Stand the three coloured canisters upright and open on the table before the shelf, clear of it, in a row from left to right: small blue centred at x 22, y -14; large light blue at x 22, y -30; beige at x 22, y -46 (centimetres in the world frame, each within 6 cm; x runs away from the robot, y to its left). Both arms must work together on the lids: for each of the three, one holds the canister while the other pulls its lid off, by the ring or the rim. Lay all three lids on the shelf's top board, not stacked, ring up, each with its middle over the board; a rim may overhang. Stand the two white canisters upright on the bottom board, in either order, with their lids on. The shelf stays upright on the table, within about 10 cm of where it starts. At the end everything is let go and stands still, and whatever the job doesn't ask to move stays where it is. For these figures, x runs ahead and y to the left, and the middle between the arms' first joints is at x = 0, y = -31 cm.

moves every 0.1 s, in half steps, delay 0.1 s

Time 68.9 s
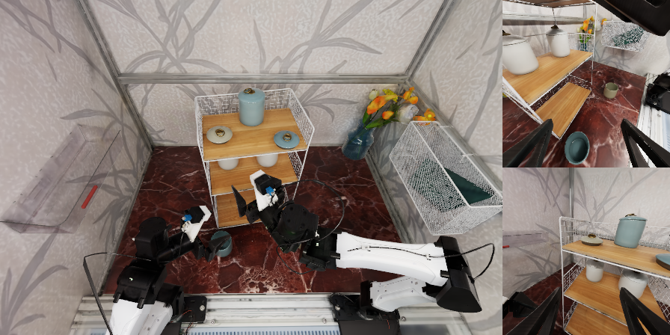C550 R496619344452490587588495548079 L476653327576527559561499421094

R483546535519538515500 L475470479502510501500
R485544533519536515500 L484478473500514500500
R489532532519534515500 L488480474500516500500
R495518528516528517500 L492482475500514500500
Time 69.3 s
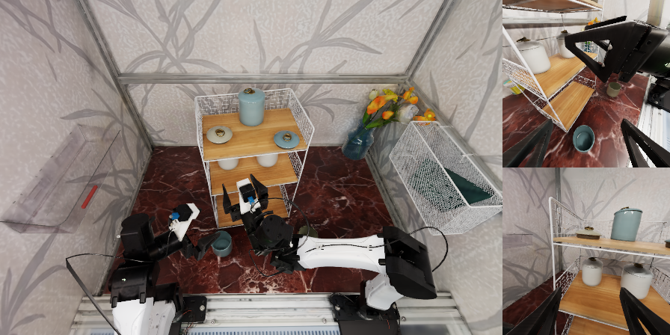C550 R489633350466482592594493533079 L469649326575528560563500422094

R500498523514524516500 L502486478502514499500
R504490518512520516500 L507490479502514499500
R502492515510518511500 L509490482502512499500
R500502515507516506500 L505488489502508499500
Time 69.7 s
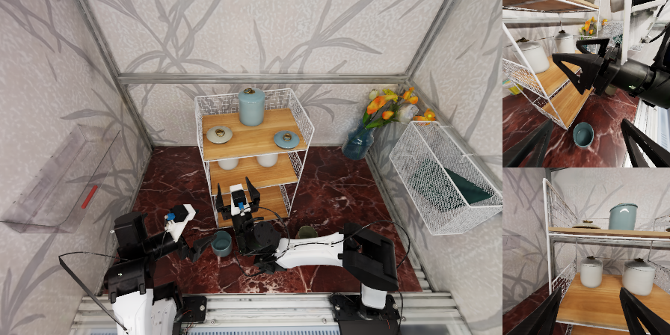C550 R487634353476474593597498525079 L469649325577529557560500420094

R501508513504514501500 L504488491
R501510513502512501500 L504488493
R501510513502512499500 L502488494
R498512514502512499500 L502486494
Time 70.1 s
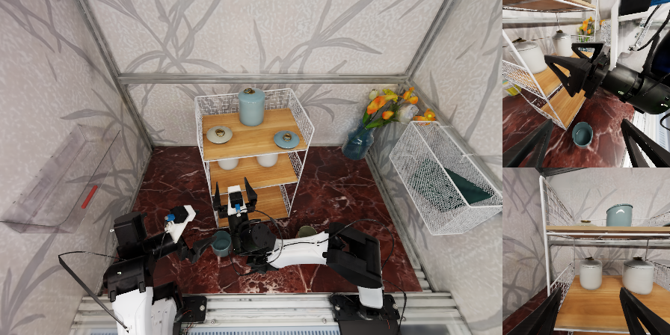C550 R485636354481471594598501520079 L469649324577529556559500419094

R498514516503512497500 L501490496
R501512513501510496500 L503494497
R503506511500508494500
R506502508497506495500
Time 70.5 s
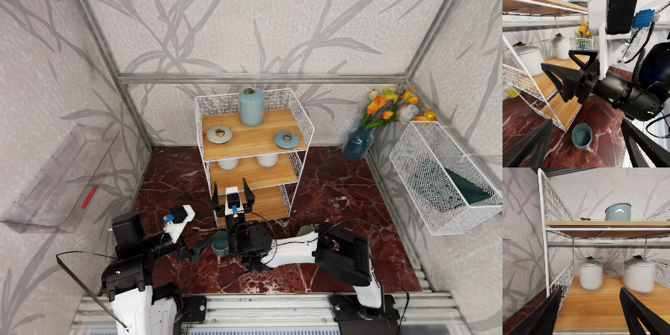C550 R485637355484469594598501518079 L469648324578528555558501418094

R504502507497504495500
R504504507497504495500
R502504507498504493500
R502502507498504493500
R501502504497502495500
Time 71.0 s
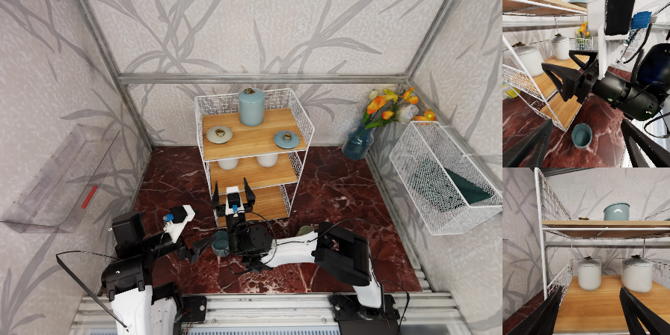C550 R485638355485469594599501516079 L469647324579528555557501418094

hold
hold
R500494500
R502492499
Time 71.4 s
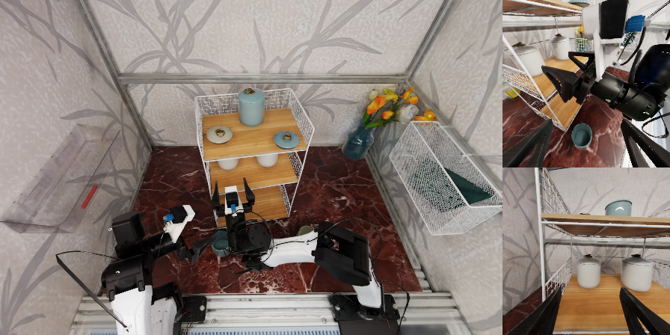C550 R485639356484471594599498516079 L469647324579528555557501418094

R502492499
R502492499
R500492525501500502515
R497494551501500502515
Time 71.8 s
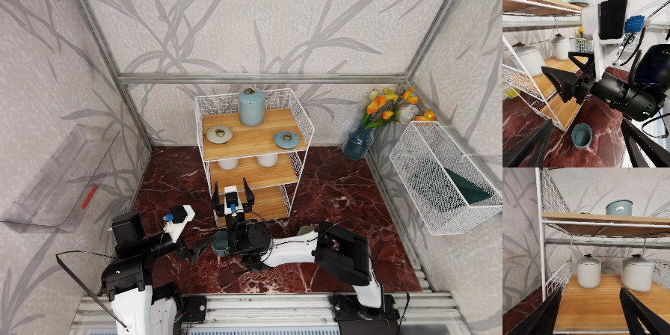C550 R485638356485471595599498515086 L469647324579528555557501418094

R493496575503500503508
R484506587
R471522571501494496500
R461538562498490491500
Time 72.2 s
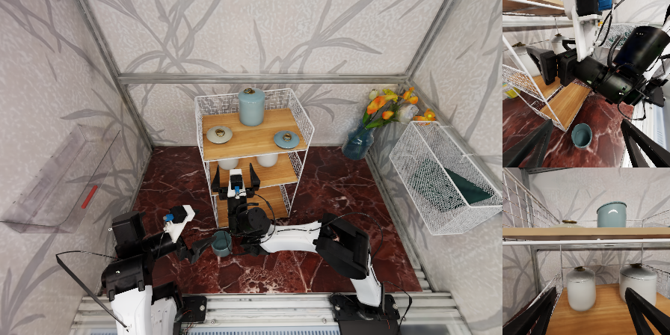C550 R488633370492468594599504510094 L469647324579528555557501418094

R457542555497490489500
R460536551498490491500
R467534539498490491500
R471534534498490491500
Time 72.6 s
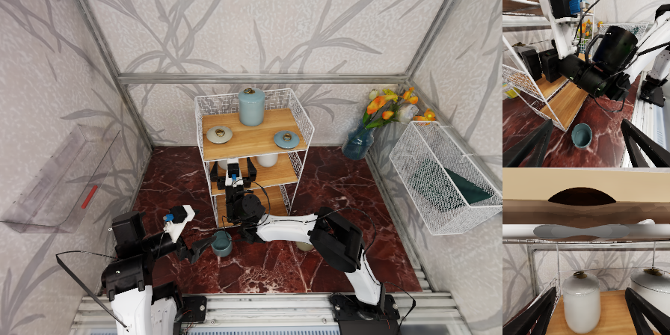C550 R485633378490468594599503512094 L469647324579528555557501418094

R472536530498492491500
R474538535496494491500
R480544538494498490500
R486550540493500488500
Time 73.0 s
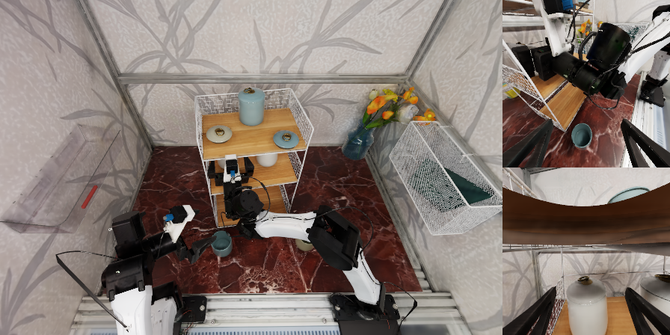C550 R483631379487467593599504516094 L469647324579528555557501418094

R489550543493500488500
R491552543493500488500
R493552544493502488500
R494554540492502490500
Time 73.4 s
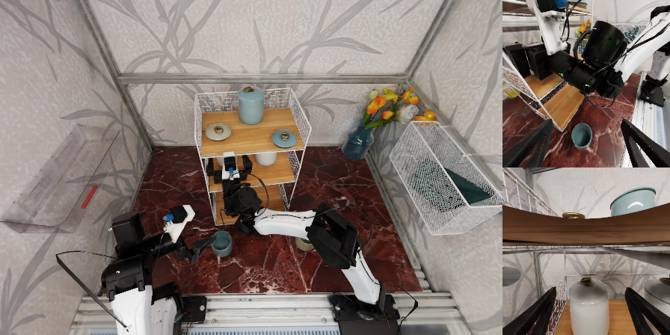C550 R481631381485466593598503517094 L469647324579528555557501418094

R497556536492504490500
R498556532492504490500
R500556531492504490500
R501556529492504490500
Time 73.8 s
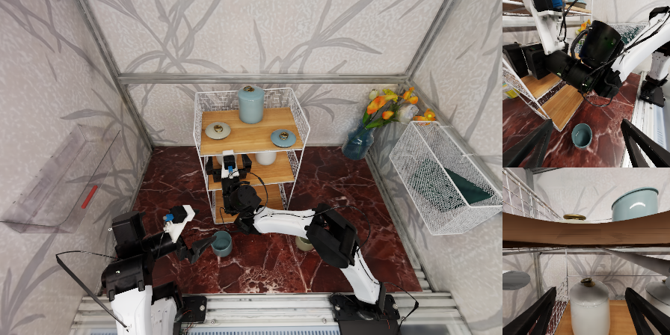C550 R481631382485466593598503517094 L469647324579528555557501418094

R501556529492504490500
R499556527490504489500
R500548523492504492500
R501532513493504494500
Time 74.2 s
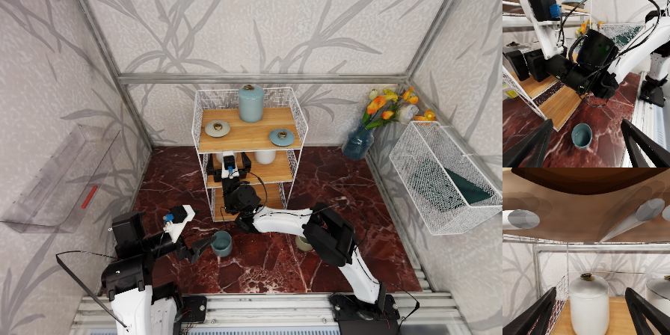C550 R481635385484467593598501517094 L469647324579528555557501418094

R503516505495504497500
R497492489
R486478474505494505500
R490478477505494505500
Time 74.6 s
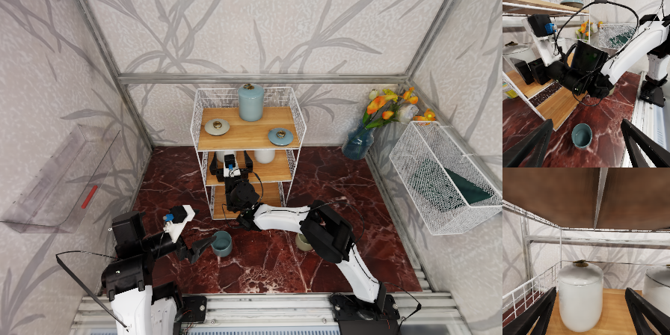C550 R483641389487472595599497513094 L469647324579528555557501418094

R493478480505496505500
R492478481505496505500
R497480487503496505500
R504480493503498505500
R509480498
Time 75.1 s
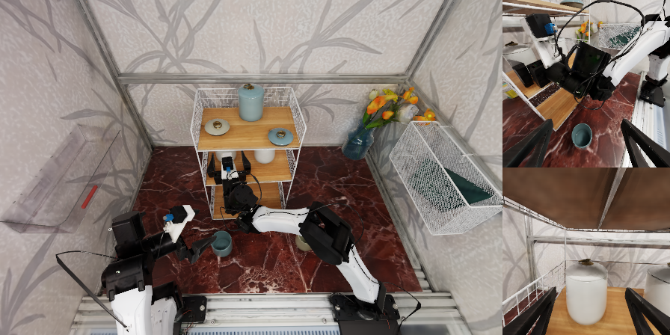C550 R481641387486472595599498514094 L469647324579528555557501418094

R508482500
R506482500
R506484500
R502488499
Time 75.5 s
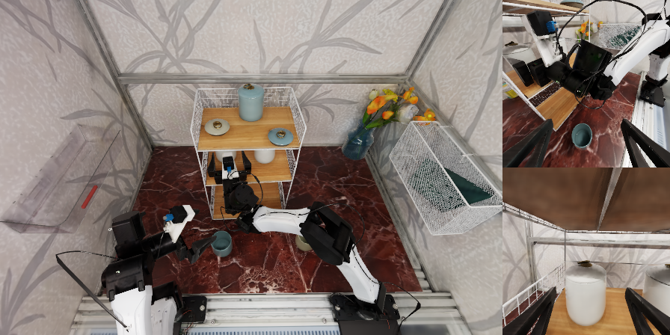C550 R482639386486471595599499514094 L469647324578528555558501418094

R500494500
hold
R498504501
R498504501
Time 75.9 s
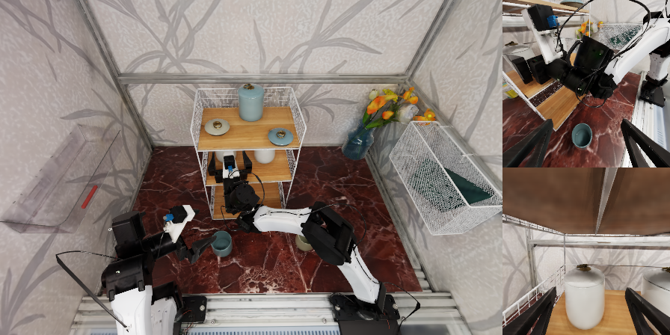C550 R482638386486470594599500515094 L469647324578528555558501418094

R496504501
R496504501
R496504501
R498504501
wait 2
R496504509
R492502516
R492502516
R490504522
R491508527
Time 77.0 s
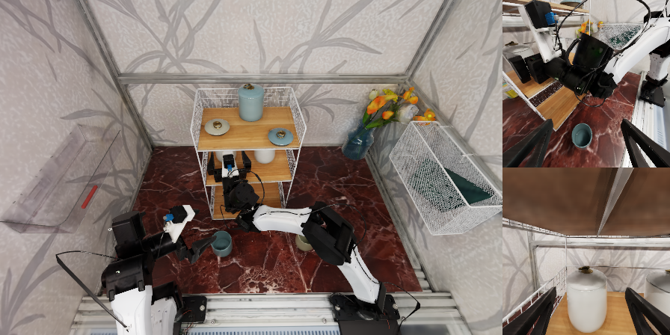C550 R481637386485470594599500516094 L469647324578528555558501418094

R490508529
R492508529
R492506529
R494506531
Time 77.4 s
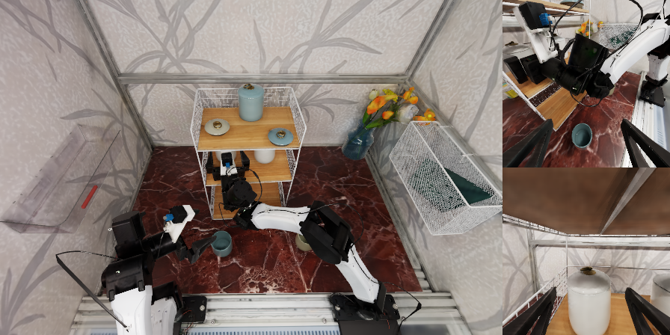C550 R479637389485471594599500516094 L469647324578528555558501418094

R495504526
R499504520
R500504515
R500502515
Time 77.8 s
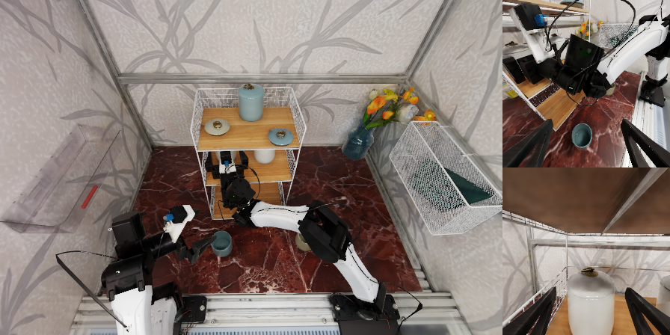C550 R479638390485471594599499516094 L469647324578528555558501418094

R500502515
R500502515
R501502511
R502502507
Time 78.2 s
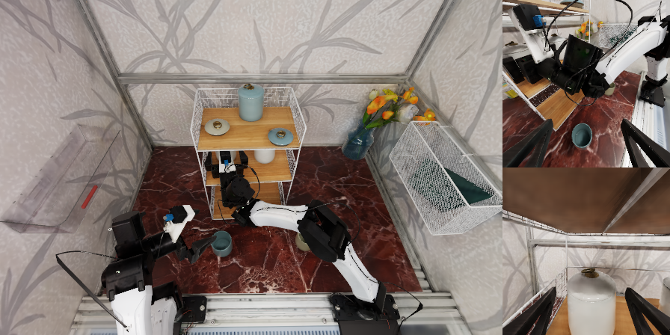C550 R479638392485471594599500516094 L469647324578528555558501418094

R501502502
hold
hold
hold
R500502500500500500465
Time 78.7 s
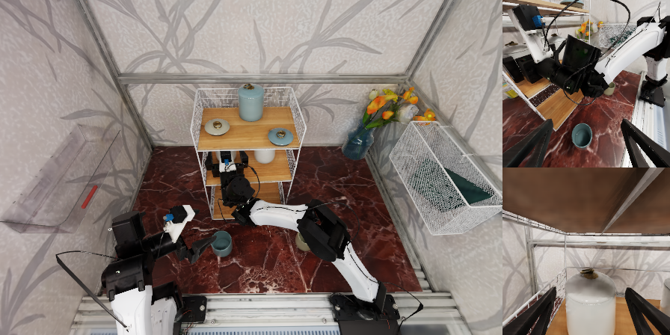C550 R479638392485471594599500516094 L469647324578528555558501418094

R502502501500500500465
R500502500500500500482
R500502500500500500491
R500502500500500500491
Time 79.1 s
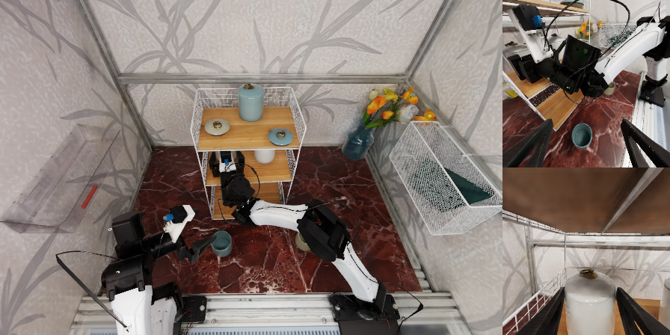C550 R479638392485471594599500515070 L469647324578528555558501418094

R500502500500500500491
R501500482
R503496464
R503494435
R507492417
R501492424
R500492428
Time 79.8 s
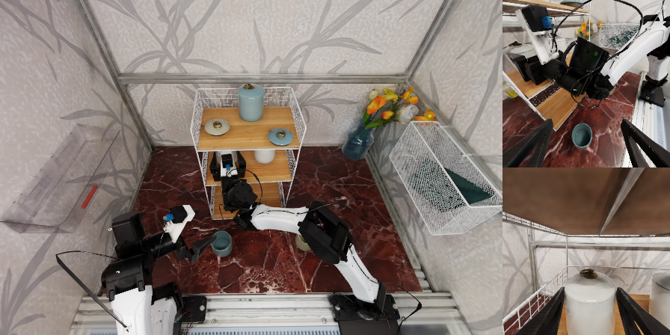C550 R479638384485469594599500516070 L469647324578528555558501418094

R506490437
R513488441
R512488445
R511490451
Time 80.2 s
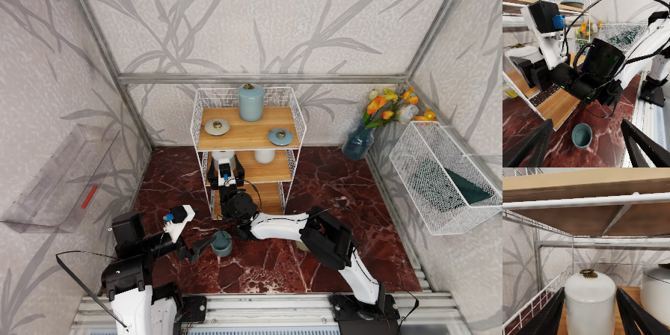C550 R479637377485469594599500516070 L469647324578528555558501418094

R511492457
R512494462
R512496464
R510496463
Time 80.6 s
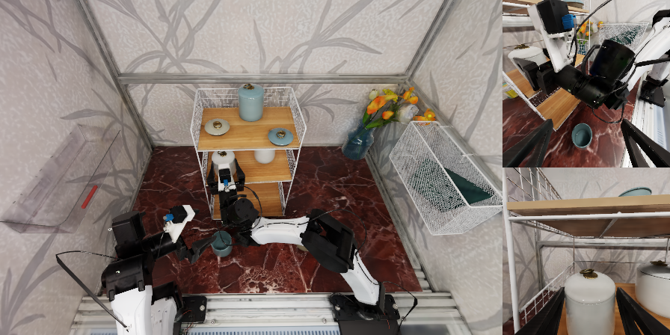C550 R479637374485469594599500516070 L469647324578528555558501418094

R510498463
R509498467
R507498473
R506498479
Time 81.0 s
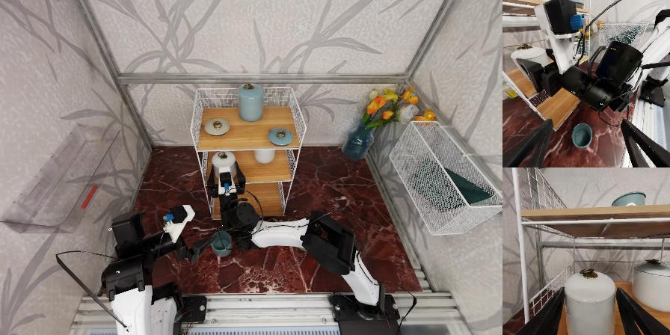C550 R480637371486468594599501515070 L469647324578528555558501418094

R507498481
R507498481
R507498481
R504498485
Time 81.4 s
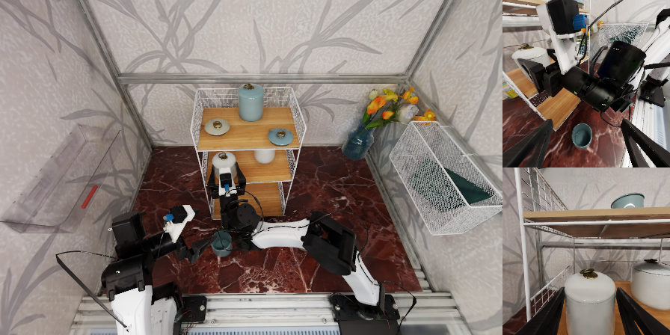C550 R480637370486469594599500515070 L469647324578528555558501418094

R502498492
hold
hold
hold
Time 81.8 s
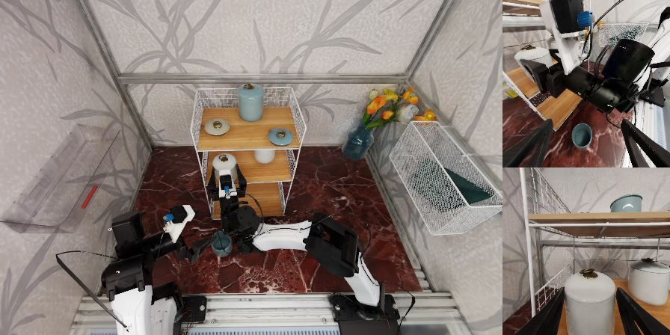C550 R480637369486470594599500515070 L469647324578528555558501418094

hold
hold
R499498502502500501526
R499498502502500501526
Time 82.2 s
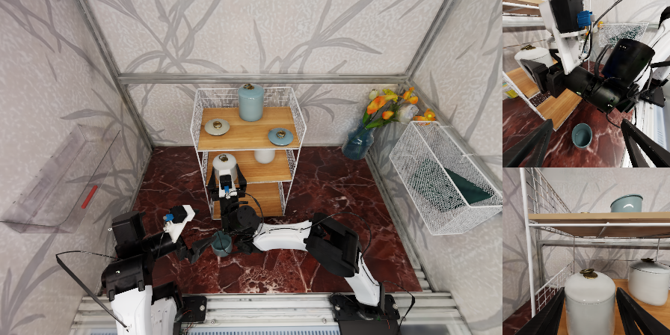C550 R480637369486470594599499515077 L469647324578528555558501418094

R499498502502500501517
hold
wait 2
R498506501492498500500
R497512505484498500500
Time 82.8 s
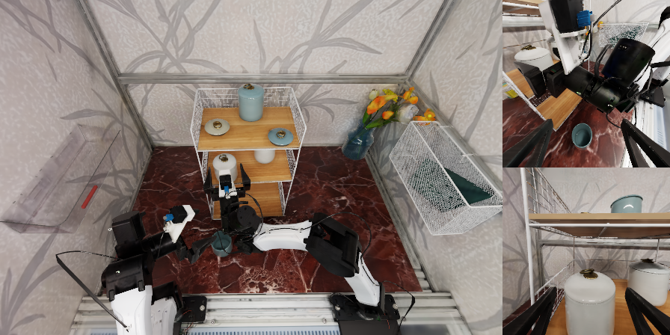C550 R480637369486471595599499515094 L469647324578528555558501418094

R497520510470496496500
R501526513460494496500
R500534515452494494500
R498546514447494490500
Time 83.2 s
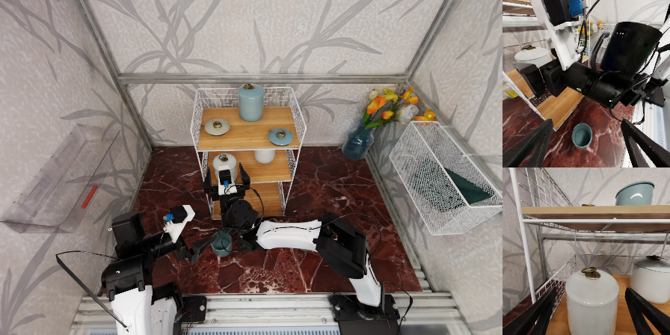C550 R480638369482485597598500518094 L469647324578528555558501418094

R496556515447494488500
R498556516451496489500
R502552515457498489500
R503542513465498493500
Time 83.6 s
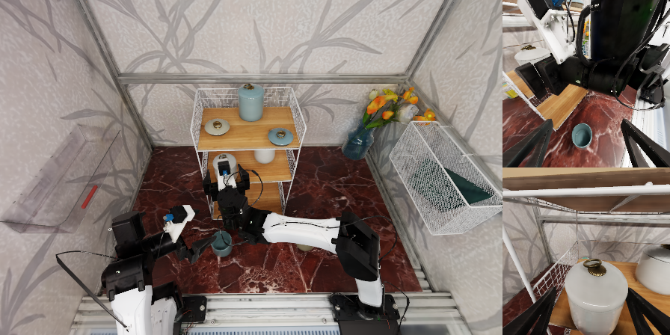C550 R479644371479508597598499521094 L469647324578528555558501418094

R503534511470500494500
R503528513472500495500
R503524513476500496500
R503522511484502498500
